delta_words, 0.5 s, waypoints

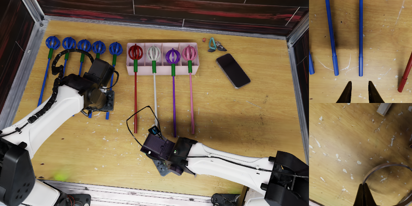R 56 814 143, -9 99 15, 86 0 50, 3. L -167 755 327, 1 96 27, 100 0 -4, 26. Camera 846, 2 92 40, 100 -2 0

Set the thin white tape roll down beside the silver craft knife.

R down 18 tipaway 0 close 3 L right 0 open 1
